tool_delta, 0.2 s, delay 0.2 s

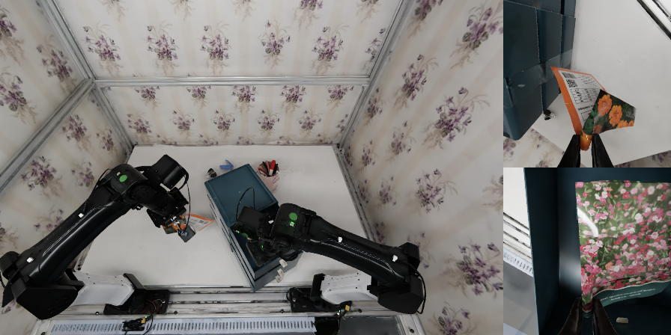R 32 650 231, -16 98 15, 85 6 52, 8. L -214 614 329, 17 97 20, -74 26 -62, 9. Camera 866, 0 76 65, 100 0 0

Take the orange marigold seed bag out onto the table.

R495493527500493500492 L501504504496500501491
